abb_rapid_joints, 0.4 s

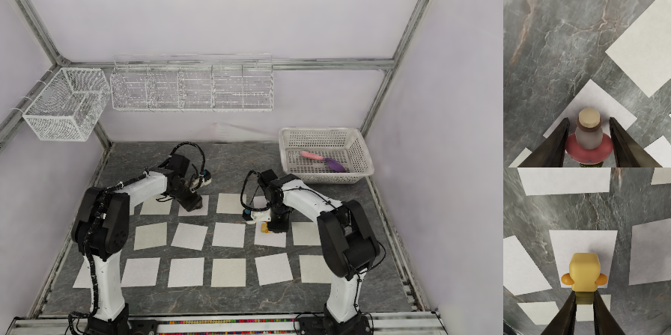R joints 26 107 75 -59 0 -58, 300 -157 47, -1 -1 -100, 99 -11 -1, 20. L joints -17 119 83 -36 11 30, 428 143 21, 23 -27 -94, -75 -66 1, 55. Camera -109 -56 883, 63 -2 -78, -2 -100 1
T_ROB_R: MoveAbsJ [25.8,107.1,75.0,-59.0,0.3,-57.9], vmax, fine, tool0;
T_ROB_R: g_MoveTo 20.0;
T_ROB_L: MoveAbsJ [-16.7,119.3,83.3,-35.8,10.6,30.0], vmax, fine, tool0;
T_ROB_L: g_MoveTo 54.8;

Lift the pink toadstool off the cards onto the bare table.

T_ROB_R: MoveAbsJ [25.8,103.4,79.8,-67.2,0.5,-58.0], vmax, fine, tool0;
T_ROB_R: g_MoveTo 8.8;
T_ROB_L: MoveAbsJ [-16.8,115.8,90.3,-46.2,10.7,29.9], vmax, fine, tool0;
T_ROB_L: g_MoveTo 14.1;
